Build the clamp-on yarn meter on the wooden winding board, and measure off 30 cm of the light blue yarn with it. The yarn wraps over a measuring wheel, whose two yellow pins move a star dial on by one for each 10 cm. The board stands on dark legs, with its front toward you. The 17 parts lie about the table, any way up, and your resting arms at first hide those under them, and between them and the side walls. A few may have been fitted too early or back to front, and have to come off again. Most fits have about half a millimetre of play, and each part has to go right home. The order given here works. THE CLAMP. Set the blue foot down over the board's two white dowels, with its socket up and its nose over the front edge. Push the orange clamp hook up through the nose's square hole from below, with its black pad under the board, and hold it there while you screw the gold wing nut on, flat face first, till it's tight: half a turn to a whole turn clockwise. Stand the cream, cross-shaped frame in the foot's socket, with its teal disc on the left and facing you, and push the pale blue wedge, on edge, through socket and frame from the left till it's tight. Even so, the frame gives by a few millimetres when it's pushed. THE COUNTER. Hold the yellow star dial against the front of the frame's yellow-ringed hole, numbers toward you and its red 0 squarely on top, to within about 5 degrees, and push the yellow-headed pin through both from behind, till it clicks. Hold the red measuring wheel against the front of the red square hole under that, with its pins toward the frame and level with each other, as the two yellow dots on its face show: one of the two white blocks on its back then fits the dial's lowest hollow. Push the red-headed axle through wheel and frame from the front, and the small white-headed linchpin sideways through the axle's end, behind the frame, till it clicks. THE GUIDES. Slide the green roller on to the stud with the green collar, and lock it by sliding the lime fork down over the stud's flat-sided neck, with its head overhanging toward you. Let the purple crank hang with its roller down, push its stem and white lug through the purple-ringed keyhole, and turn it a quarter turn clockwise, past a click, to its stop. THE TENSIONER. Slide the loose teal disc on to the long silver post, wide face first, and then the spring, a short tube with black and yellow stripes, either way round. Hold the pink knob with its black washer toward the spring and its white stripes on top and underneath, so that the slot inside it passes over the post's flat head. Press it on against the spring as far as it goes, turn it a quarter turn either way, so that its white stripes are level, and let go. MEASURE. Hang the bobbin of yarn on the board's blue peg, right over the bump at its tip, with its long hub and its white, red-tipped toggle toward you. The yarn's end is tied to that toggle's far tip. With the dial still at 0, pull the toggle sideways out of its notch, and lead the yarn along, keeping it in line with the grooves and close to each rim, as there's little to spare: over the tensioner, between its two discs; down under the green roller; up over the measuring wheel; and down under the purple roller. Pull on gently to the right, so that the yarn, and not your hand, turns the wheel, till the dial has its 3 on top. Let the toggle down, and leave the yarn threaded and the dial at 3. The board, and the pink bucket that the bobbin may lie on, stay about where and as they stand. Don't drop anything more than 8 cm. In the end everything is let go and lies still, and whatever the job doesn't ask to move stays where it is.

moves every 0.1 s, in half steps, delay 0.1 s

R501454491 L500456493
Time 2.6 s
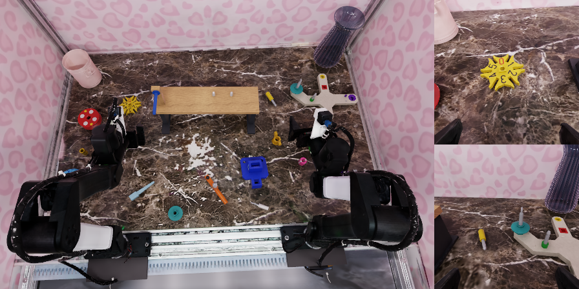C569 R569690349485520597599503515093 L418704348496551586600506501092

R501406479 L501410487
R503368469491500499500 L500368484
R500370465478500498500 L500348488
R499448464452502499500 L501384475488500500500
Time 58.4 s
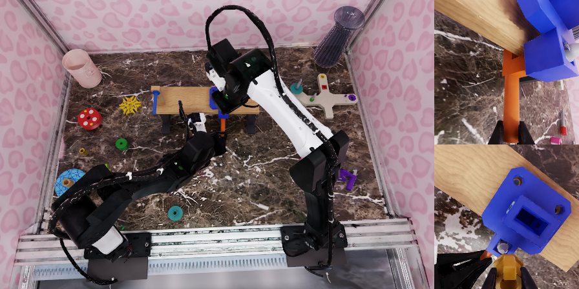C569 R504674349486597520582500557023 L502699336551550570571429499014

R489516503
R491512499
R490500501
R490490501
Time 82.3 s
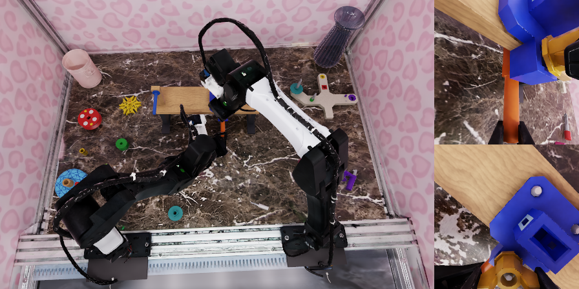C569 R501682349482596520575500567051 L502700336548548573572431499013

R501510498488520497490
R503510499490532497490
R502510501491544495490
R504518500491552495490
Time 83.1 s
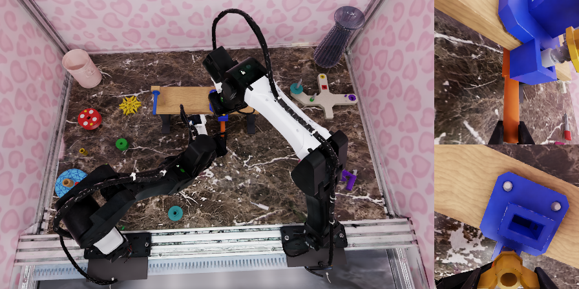C569 R502677350488596525595503532051 L502700336548548573572431499013

R500550500489560491490
R499560497486560489490
R498562499486560489490
R499560497487560487490
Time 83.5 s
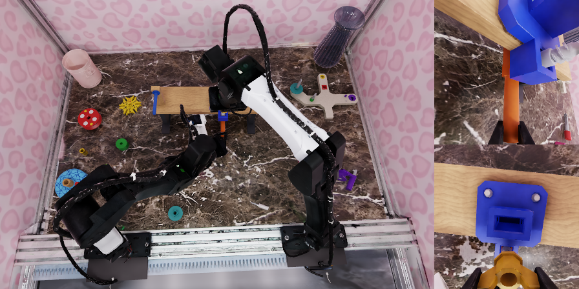C569 R502676350494596527600505504051 L502700336548548573572431499013

R499558495487560487490
R501556494487560487490
R502558492485560486490
R505558491485560486490
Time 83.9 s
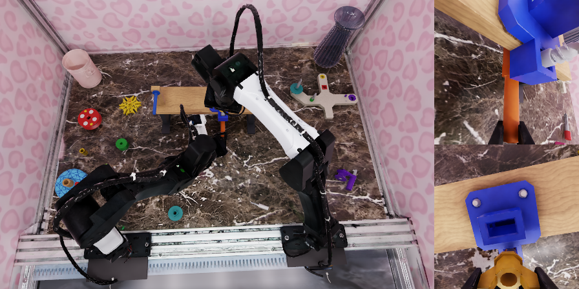C569 R501676351500596527597507475051 L502700336548548573572431499013

R507558493486560484490
R509556489489560487490
R510556487490560489490
R511558486489542487490
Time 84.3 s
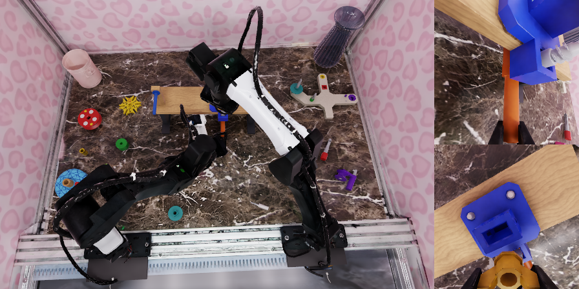C569 R501675352505597525585509448051 L502700336548548573572431499013

R505556491489526487490
R503558495489512484490
R501560494489506484490
R501562494489502484490
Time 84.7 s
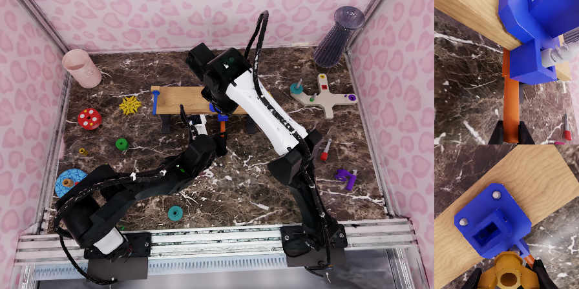C569 R502675352506597525578511439051 L502700336548548573572431499013

R501560494489500484490
R501558494489498484490
R500548496489498487490
R500540496489500491490
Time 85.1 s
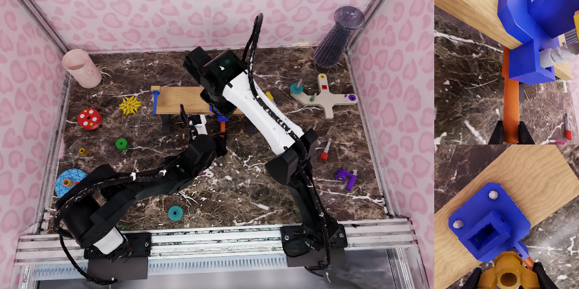C569 R502677351510596525579507439051 L502700336548549573572431499013

R502540497490500494490
R502540497490500494490
R502540497490500494490
R502536497489500495490 L500494500
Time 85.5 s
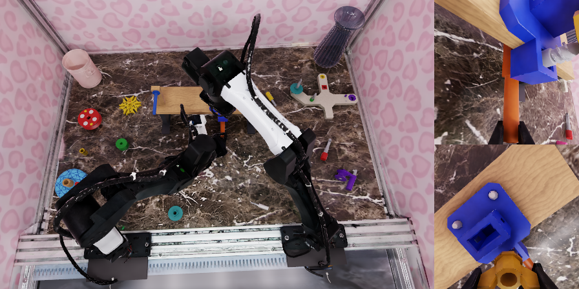C569 R501678351511596525579507439051 L502700336548549573572431499013

R502536497489500495490 L500494500
R502524497492500498490 L500496500
R501514498496500500490 L500496500
R501508498 L500496500
R501502498499500502490 L500496500
R501498498 L500496500
R499494497499490502490 L500496500
R499488497500478500490 L500496500
R499490497498466499490
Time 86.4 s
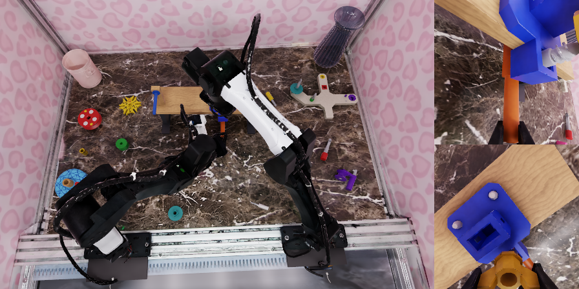C569 R501678351511596525580506441051 L502700336548549573572431499013

R500490496497458498490
R501490494495452497490 L501494498
R501490494493450496490 L504494498501498498490
R502492492491448495490 L501494498
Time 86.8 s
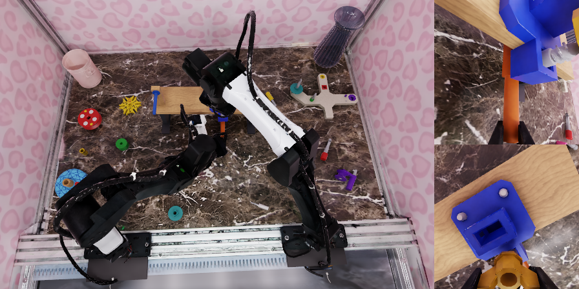C569 R501678351509596526590503457051 L502700336548549573572431499013

R503492490491448495490 L501494498
R503494490492460498490 L501496498
R505494489493474500490 L501496498
R505494489493486500490 L501496498
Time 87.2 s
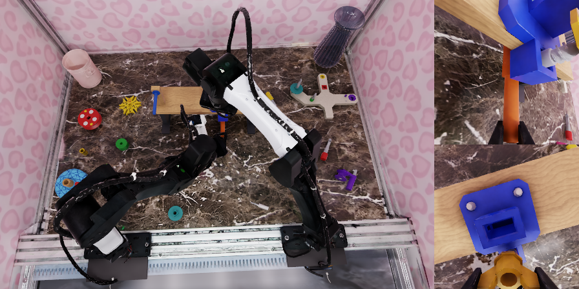C569 R500677351507596527597500475051 L502700336547549573572431499013

R505494489493490503490 L501496498
R506494490493494503490 L501496498
R508494491493496503490 L501496498
R505494489493496503490
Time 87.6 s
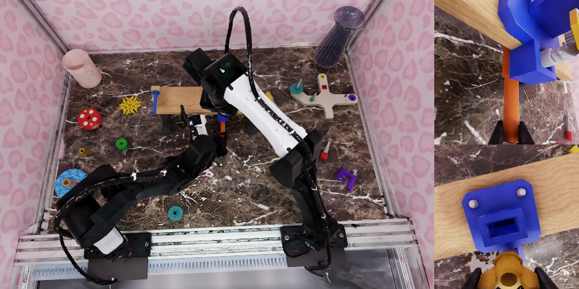C569 R500677351506596526598500479051 L502700336547548574572431499013

R505496489495498501490
R503498490
R504498493
R500490504
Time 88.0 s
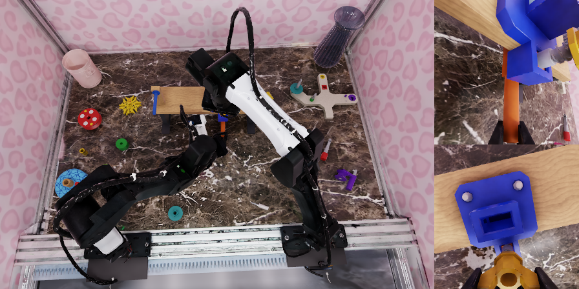C569 R501678349506597522598499479051 L502699336547548574572430500013

R498488508
R498490508
R498490508
R498490508
R499490506
R498492508
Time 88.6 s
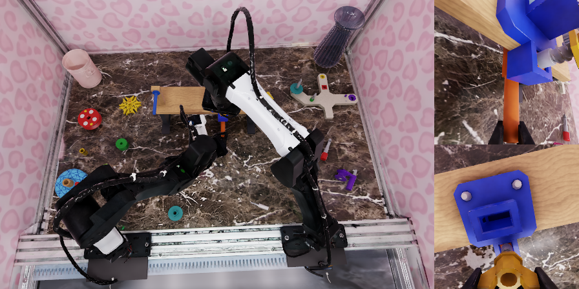C569 R501677349506597522598499479051 L502699336547548574572430500013

R498494508
R498494508
R499498506
R500500504
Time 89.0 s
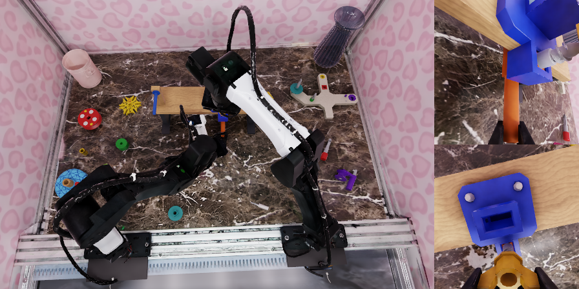C569 R501676349505597523598500479051 L502699336547548574572430500013

hold
hold
R502508501
R501514503
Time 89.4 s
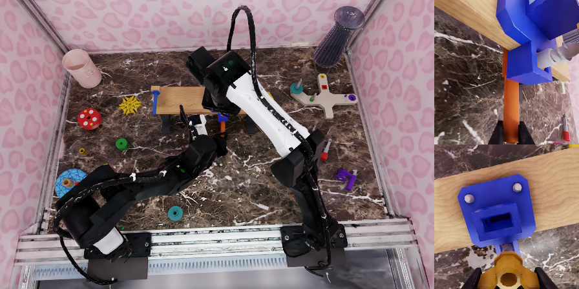C569 R501676349506597524598499479051 L502699336547548574572430500013

R501518503
R499514502503500502490
R499506502
hold
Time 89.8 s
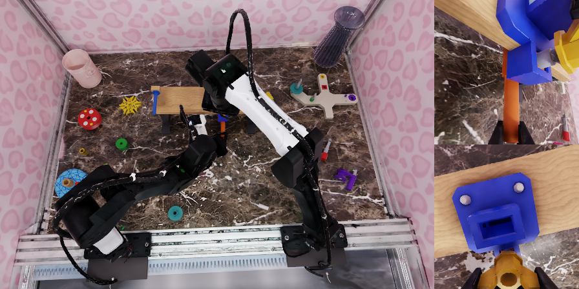C569 R501680350507597524598499479051 L502699336547548574572430500013

R498492503
R498494499
R498494499
R500494500
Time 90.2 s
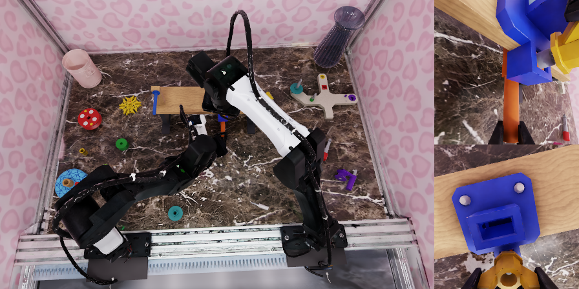C569 R501680350506597524598499479051 L502699336547548574572430500013

R500496500
hold
hold
hold
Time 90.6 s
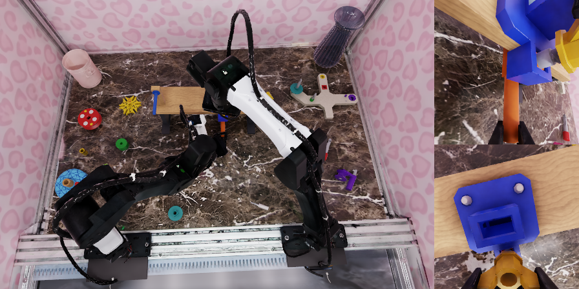C569 R501679350505597525598500479051 L502699336547548574572430500013

hold
R500508500
R500514500
R499512502
R499512502
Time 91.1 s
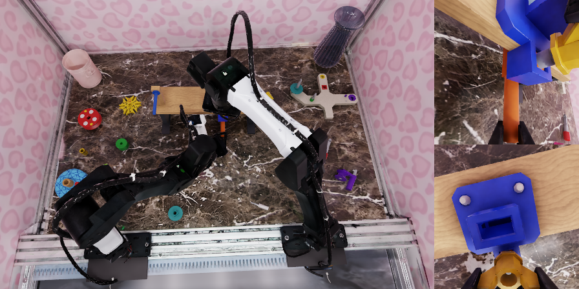C569 R501681350505597525598500479051 L502699336547548574572430499013

R499514502
R499514502
R499512502
R497512501
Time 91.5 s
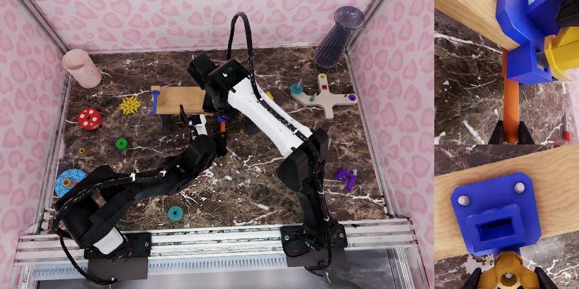C569 R501681350505597526598501479051 L502699336547548574572431499013

R497512501
R497510501
R499512502
R497510501
R497510501
R497510501
R499510502
R497510501
R497510501
R498510499
R500500500
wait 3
R498502499498488499490
R499506497497474498490
R499508497497464498490
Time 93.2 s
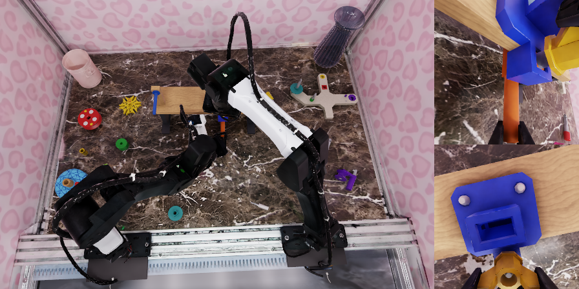C569 R501681350504597526599500484051 L502699336547548574572431499013

R498508496497456498490
R498508496497454498490
R498508496497452498490
R498508496497452501490
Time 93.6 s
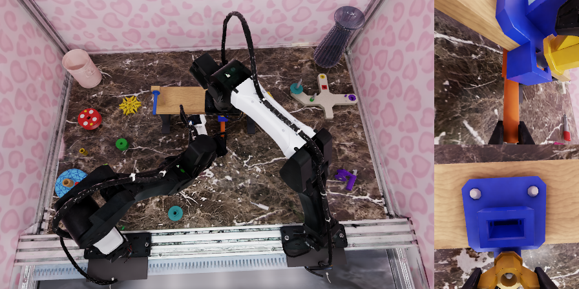C569 R501682350501597526600499502051 L502699336547548574572431499013

R499506495497452501490
R499506495497450501490
R499506495498450499490
R499506495498448499490
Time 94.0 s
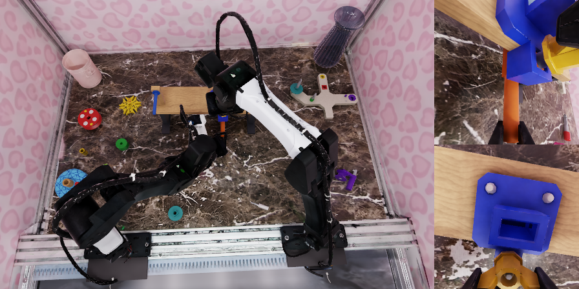C569 R501682349494597524597500523051 L502699336547548574572431499013

R499506495499448497490
R499506495499448497490
R499504495498448499490
R499502495499450502490
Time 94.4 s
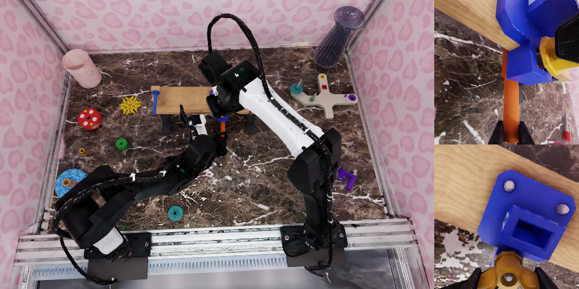C569 R501682349489597522588499547051 L502699336547548574572431499013

R499502495499450502490
R499502495500450500490
R499502495500450500490
R499502495500450500490
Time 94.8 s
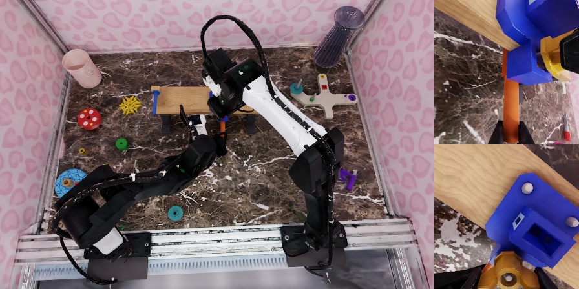C569 R501682349485597519578500563051 L502699336547548574572431499013

R499500495500450500490
R498498496502450501490
R498496496502450501490
R498496496502462501490
